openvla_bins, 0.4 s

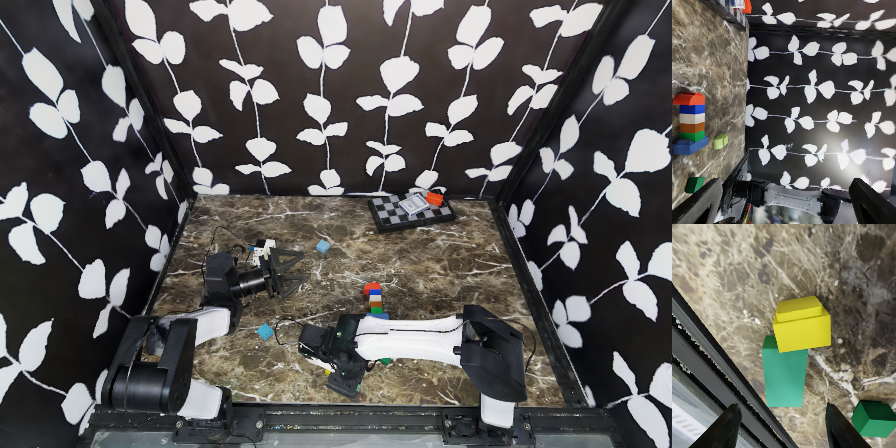R 32 370 786, 4 66 75, 41 -69 59, 60. L -88 108 800, 94 -24 24, 2 -68 -73, 92. Camera 898, 1 -64 -77

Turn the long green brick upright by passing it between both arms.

128 127 128 129 128 128 168 128 128 128 129 129 129 250
